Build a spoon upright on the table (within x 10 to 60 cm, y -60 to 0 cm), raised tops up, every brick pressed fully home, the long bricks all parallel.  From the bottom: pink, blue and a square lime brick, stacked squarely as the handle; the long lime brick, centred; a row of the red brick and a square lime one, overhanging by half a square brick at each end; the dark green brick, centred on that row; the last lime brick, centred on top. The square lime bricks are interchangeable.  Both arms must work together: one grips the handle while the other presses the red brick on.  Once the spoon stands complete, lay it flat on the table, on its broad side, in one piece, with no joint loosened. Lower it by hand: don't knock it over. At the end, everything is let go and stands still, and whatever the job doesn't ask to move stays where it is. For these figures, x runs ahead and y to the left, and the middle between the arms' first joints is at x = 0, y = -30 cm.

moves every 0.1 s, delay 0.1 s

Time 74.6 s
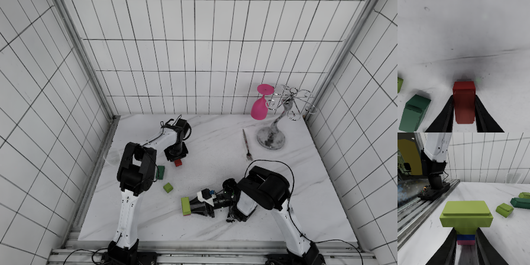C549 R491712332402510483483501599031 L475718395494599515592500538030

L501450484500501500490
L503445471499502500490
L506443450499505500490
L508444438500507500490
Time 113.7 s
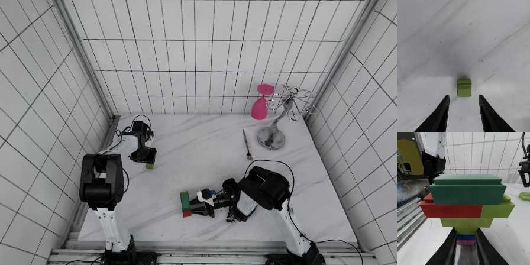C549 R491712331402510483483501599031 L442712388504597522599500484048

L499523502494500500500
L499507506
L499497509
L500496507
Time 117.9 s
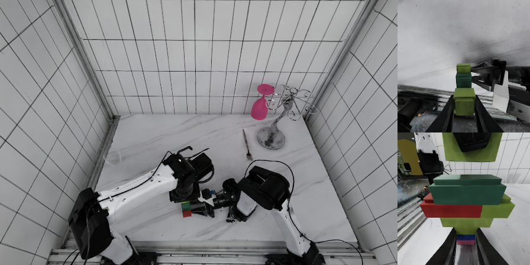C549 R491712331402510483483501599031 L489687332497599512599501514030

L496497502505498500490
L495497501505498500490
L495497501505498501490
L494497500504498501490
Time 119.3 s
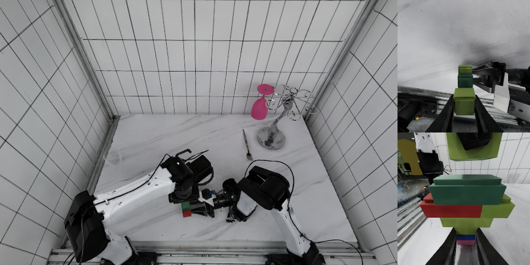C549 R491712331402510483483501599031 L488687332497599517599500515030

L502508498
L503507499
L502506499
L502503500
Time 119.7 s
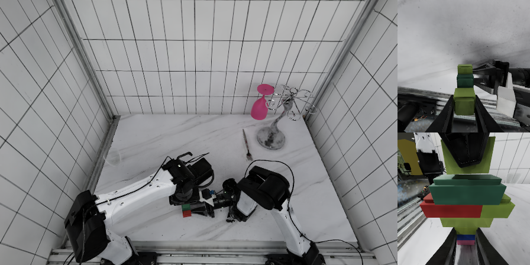C549 R491712331402510483483501599031 L489689332497599517599501515030

L501502500
hold
hold
hold
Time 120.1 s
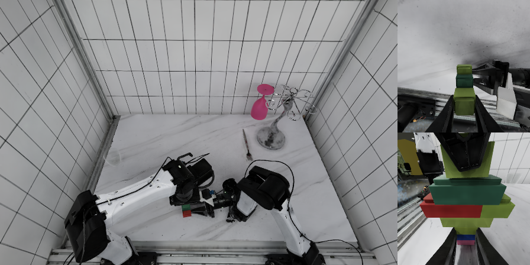C549 R491712331402510483483501599031 L489690332497599517599500515030

hold
L500502500
L500504500498500501490
L500504500
L500504500
L501507499
L500509499499500500490
L500513499
L500515499
L500515499
L500513499
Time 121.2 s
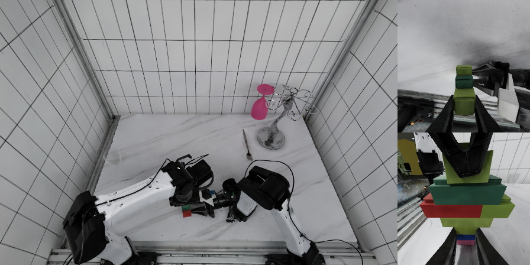C549 R491712331402510483483501599031 L489691332499598518599499515030

L499512498
L499512498
L499511498
L499511498498500502490
L499511498498500502490
L499511498498500502490
L499511499498500502490
L499511499498500502490
L498511499498500502490
L499511499498500502490
L499511498497500502490
L499513498496500502490
L499515499496500502490
L499515498496500502490
L500515498496500502490
L500515498496500502490
L500515498496500502490
L500515498496500502490
L500515498496500502490
L500515498496500502490
L500515498496500502490
L500515498496500502490
L500515498496500502490
L500515498496500502490
L500515498496500502490
L500515498496500502490
L500508498496500502506
L500500498496500502500
R500500500500500500516 L500500498496500502514
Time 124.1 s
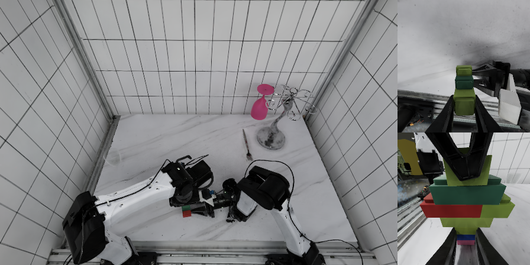C549 R491712331402510483483501599031 L489691332499598518599498515031

R500500501500500500516 L501500499496500501509
R500500501500500500515 L501500498496500501505
R499498501 L501499499497500500500
R499497501 L502499499
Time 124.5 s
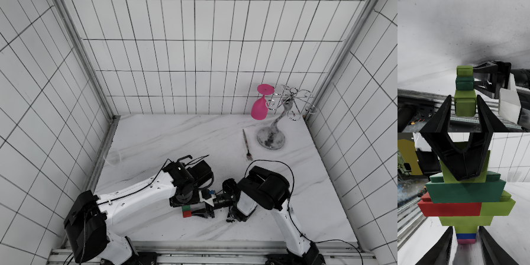C549 R491712331402511483483503599046 L489692331497598517599500515040

R499497501 L502499499
R499497501
R499497501 L501486499
R499497501 L500472500
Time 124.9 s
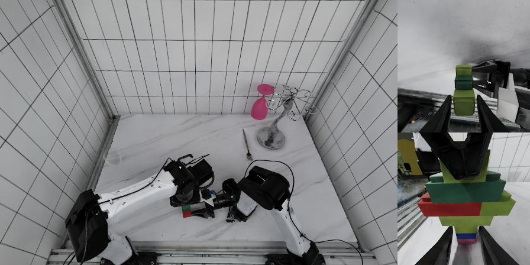C549 R491712331402511483483503599046 L489691331498599516599500515040

R499497501 L500459500
R499497501 L497454498
R497497501 L476467502498502503500
R495498500 L456480507497504504500
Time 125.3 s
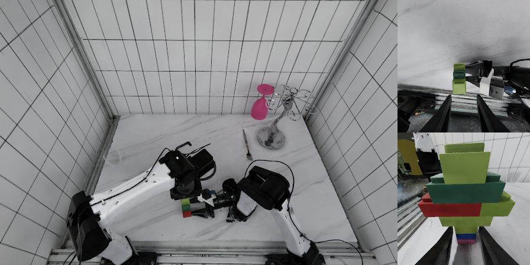C549 R491712331402511483483502599046 L491677333501598518599496516040

R493499500 L437490514497506505500
R493500499 L431488516499509503500
R494501499 L431490517500513502500
R495503499 L434493517500515501500
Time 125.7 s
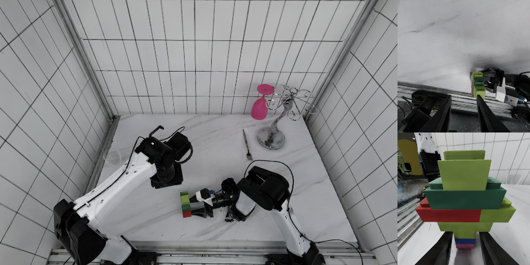C549 R490711331402510483483501598046 L472672341498599516598499519040

R497503500 L436497518500517501500
R497503500 L438499520500518501500
R498502500 L440499522501518500500
R498502500 L441499525502519500500
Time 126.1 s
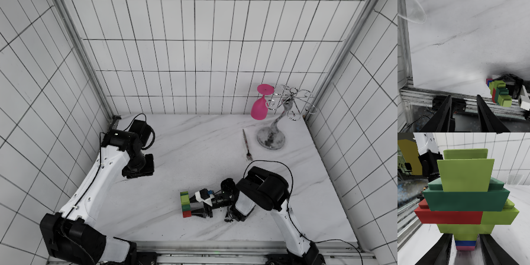C549 R489711331402510482482501598046 L448671348498599514599500515040

R498502500 L449499527502518500500
R499502500 L455499526503517500500
L468499522503515500500
L476498519504512500500
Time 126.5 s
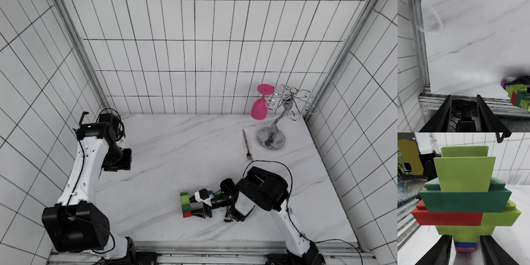C549 R489711331402510483483501598046 L429671355499599512600500507040

L488498514504509500500
L496498511504507499500
L501498508504505499500
L502498508504504499500
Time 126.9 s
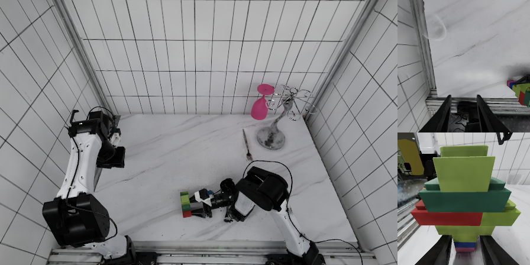C549 R489711331402510483483501599046 L425671357500599512600500500040

L501498508504503500500
L501499508504502500500
L500499507503501500500
L501499505
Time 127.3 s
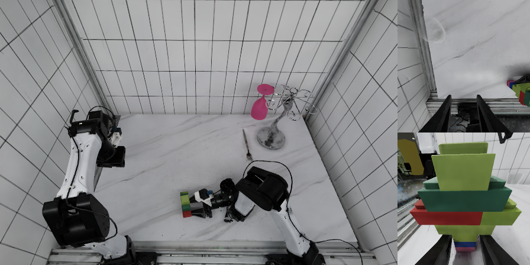C549 R489712331402510483483501598046 L425671358501599514600499498040

L501499502
hold
hold
hold
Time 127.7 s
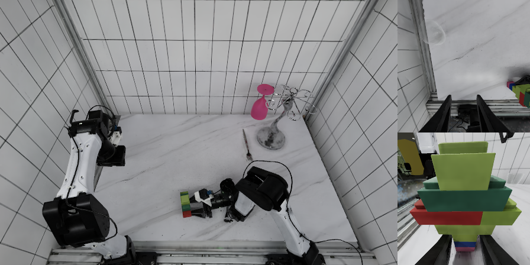C549 R489712331402510483483501598046 L425671359501599515600499498040

hold
R500500500500500500460
R500500500500500500460
R500500500500500500470
R500500500500500500470
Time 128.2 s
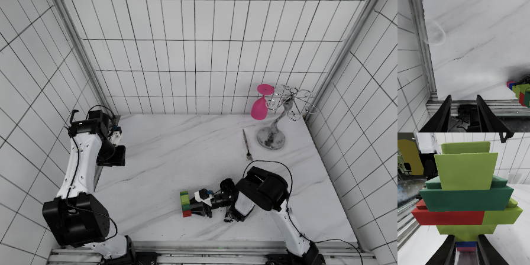C549 R489712331402510483483501599031 L425671359501599515600499498040

R500500500500500500470
R500494500
R500488500
R500486500500500497490
R500483500501500493490
R501482499504500486490
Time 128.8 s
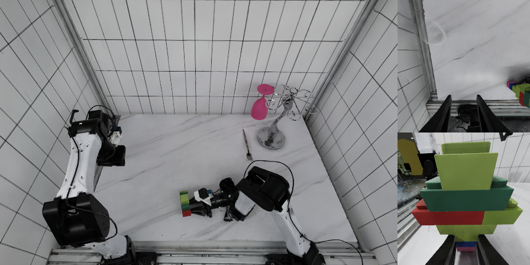C549 R489711332402512483483504599031 L425671359501599515600499498040

R501484498507499480490
R502490497508499471490
R503499498508499464490
R507507497508499457490
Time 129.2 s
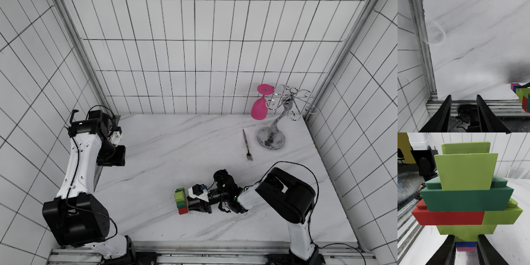C549 R487704333406531485484501599031 L425671359501599515600499498040

R513513495508499451490
R519519493507499447490
R523519492508499446490
R527520493507500447490
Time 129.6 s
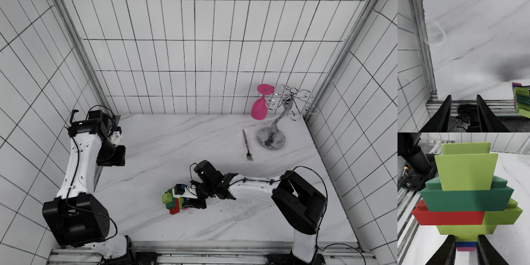C549 R484703334427567489484499599031 L425671359501599515600499498040

R530527493507500446490
R533530493506501448490
R533526495506501450490
R531519496505501458490
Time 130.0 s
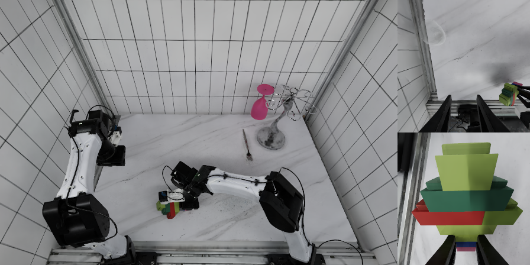C549 R484708333461592494484499599031 L425671359501599515600499498040

R529514498504501464490
R528510497503501471490
R524507497502501476490
R520505496501501484490
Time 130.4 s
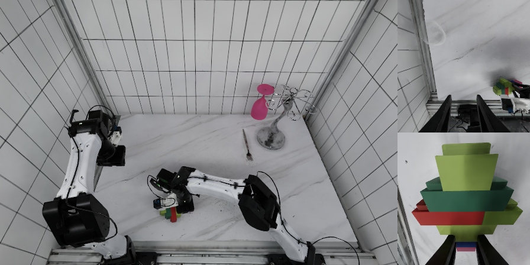C549 R487715333497600500483500599031 L425671359501599515600499498040

R516503496500501490490
R513501497499501494490
R510501497499500496490
R509501497498500496490
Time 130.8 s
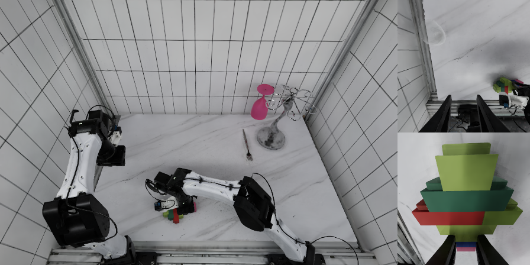C549 R489717333505600501483499599031 L425671359501599515600499498040

R509501497498500496490
R509501496498500496490
R509501496498500496490
R508501496498500497490
R507501497498500497490
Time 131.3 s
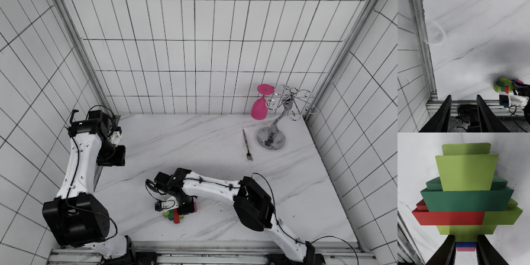C549 R490717333506600501484500599031 L425671359501599515600499498040

R506501497
R504501498
R503501499
hold
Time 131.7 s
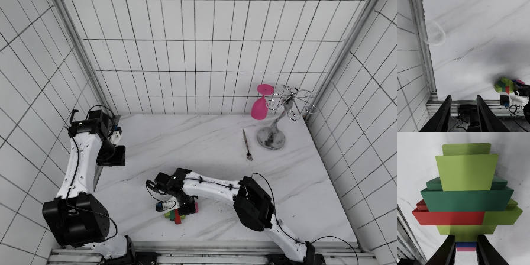C549 R491717332508600500484501599031 L425671359501599515600499498040

hold
hold
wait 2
R499502499500500500507
R500503499
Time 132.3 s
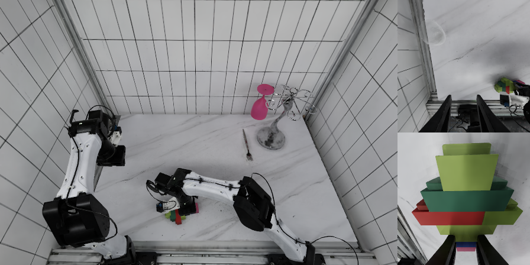C549 R492717332509600500484501599031 L425671359501599515600499498040

R500503499
R499502500
R498502501500500500519
R498502501500500500519
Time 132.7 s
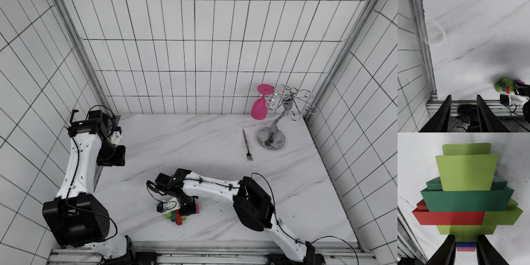C549 R492717332509600500484502599035 L425671359501599515600499498040

R498502501500500500512
R498500501
R498499501
R498498501
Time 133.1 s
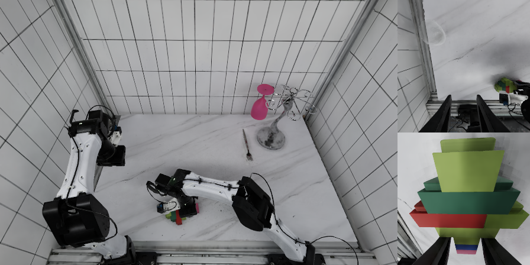C549 R492718332510599499484502599050 L425671359501599515600499498040

R498486501
R498473501
R498457501
R501447499
R506451497
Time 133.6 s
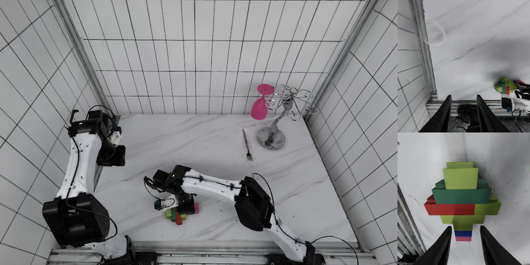C549 R490710333507600501484500599050 L425671359501599515600499498040

R510459495498500496500
R514478494497500495500
R513491494497500495500
R512500494497500495500
